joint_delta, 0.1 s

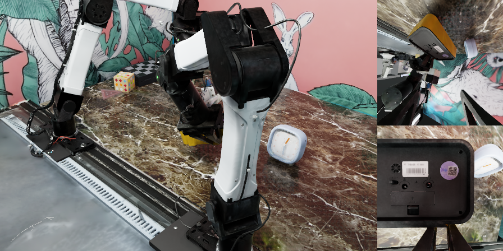R joints 66 87 57 -57 30 43, 181 -99 92, 47 -17 -87, 28 -90 33, 16. L joints -20 114 98 -79 62 -90, 287 33 198, -37 -81 -46, 92 -38 -8, 71. Camera -406 -567 579, 62 59 -51, 69 -73 0

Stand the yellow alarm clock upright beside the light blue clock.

R519499525467602400485 L500500500500500500501
